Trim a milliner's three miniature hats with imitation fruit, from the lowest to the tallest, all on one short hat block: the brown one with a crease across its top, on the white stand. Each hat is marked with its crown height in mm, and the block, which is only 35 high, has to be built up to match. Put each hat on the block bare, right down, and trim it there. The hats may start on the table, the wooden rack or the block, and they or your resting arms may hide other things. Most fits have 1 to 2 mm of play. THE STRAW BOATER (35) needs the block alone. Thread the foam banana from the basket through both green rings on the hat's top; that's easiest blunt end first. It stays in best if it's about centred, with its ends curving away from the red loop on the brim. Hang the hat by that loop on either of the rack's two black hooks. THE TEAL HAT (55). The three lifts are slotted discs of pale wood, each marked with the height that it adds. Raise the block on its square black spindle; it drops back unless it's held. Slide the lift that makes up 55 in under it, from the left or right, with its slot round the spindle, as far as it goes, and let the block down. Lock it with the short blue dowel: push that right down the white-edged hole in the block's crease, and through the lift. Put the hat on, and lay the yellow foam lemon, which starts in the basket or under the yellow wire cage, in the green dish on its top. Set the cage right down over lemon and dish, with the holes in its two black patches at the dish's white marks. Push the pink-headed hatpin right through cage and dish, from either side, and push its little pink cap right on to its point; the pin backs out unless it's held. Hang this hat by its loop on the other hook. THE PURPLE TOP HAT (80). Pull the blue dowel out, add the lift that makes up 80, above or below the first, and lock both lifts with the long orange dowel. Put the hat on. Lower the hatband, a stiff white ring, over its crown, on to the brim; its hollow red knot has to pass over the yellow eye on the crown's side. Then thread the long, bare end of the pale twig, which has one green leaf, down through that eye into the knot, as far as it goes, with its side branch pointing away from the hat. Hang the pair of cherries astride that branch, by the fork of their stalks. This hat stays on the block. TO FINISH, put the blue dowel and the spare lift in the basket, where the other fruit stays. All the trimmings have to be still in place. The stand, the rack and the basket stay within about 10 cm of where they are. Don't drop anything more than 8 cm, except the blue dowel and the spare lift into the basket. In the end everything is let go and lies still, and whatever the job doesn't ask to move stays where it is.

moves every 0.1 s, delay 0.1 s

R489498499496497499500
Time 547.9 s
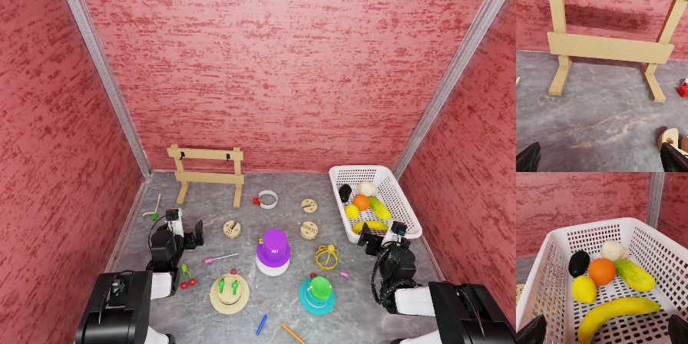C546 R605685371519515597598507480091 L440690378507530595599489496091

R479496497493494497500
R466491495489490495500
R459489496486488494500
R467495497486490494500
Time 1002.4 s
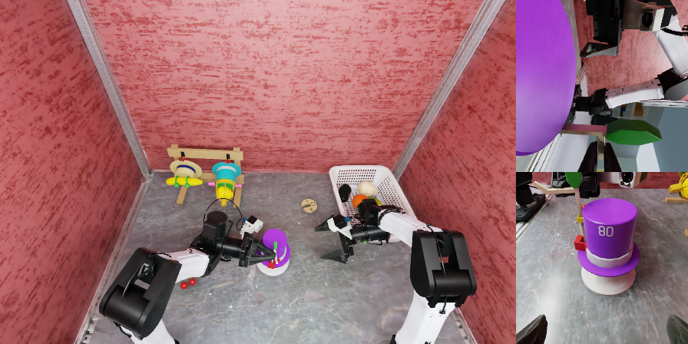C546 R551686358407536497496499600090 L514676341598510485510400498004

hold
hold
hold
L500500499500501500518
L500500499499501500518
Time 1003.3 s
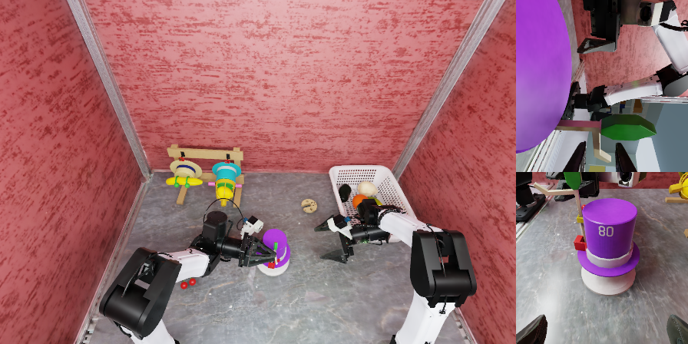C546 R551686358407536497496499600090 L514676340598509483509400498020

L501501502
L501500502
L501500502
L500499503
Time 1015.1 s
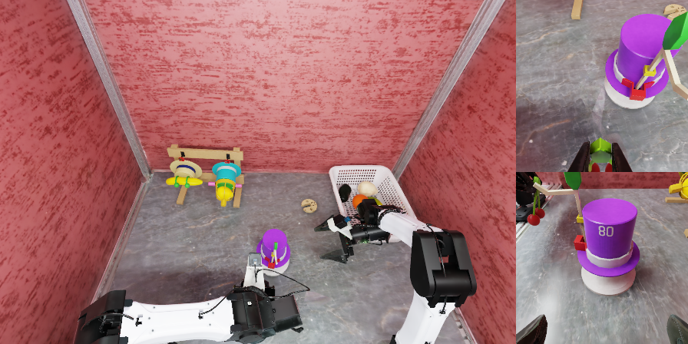C546 R551686358407536497496499600090 L500678325499561579600503499015

L522461502526499498490
L518463503523499498490
L517464502521500498490
L515469501517500498490
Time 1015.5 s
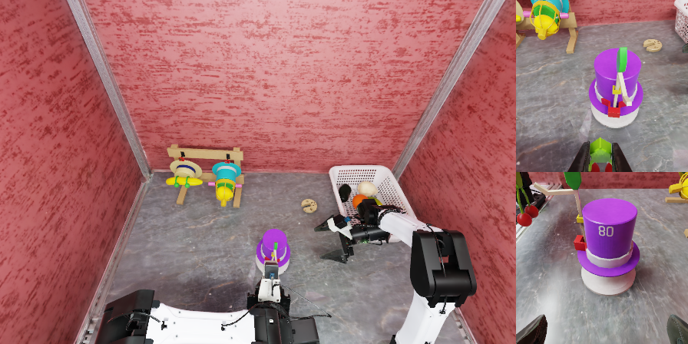C546 R551686358407536497496499600090 L508672323500543590600505497015

L511473505514500498490
L509475510512500497490
L507477514510500497490
L506480515508500497490
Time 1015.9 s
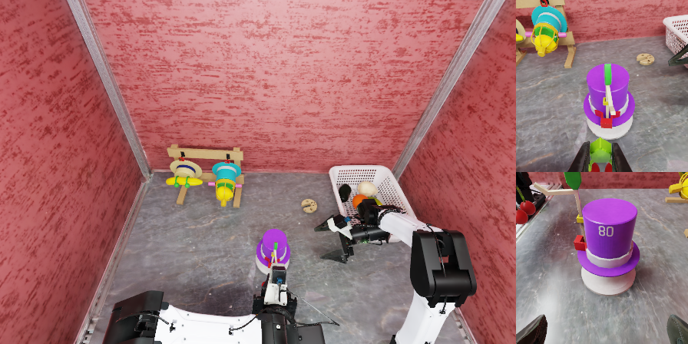C546 R551686358407536497496499600090 L512669323502535594600506496015

L502482516506499498490
L500481513506499497490
L500481511505499497490
L499482511505499497490
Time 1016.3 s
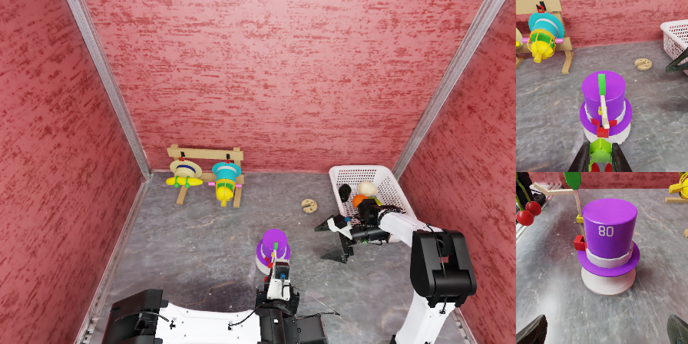C546 R551686358407536497496499600090 L513669327502533594600507495015

L499483513505499497490
L498484513505499497490
L499484510504499497490
L500483507504499496490
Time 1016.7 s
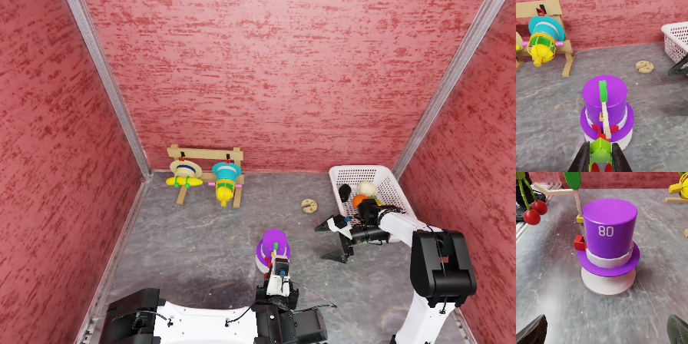C546 R551686358407536497496499600090 L513669329502532595600507496015

L500483505503499496490
L499484504503499496490
L498484504503499497490
L498484504503499496490
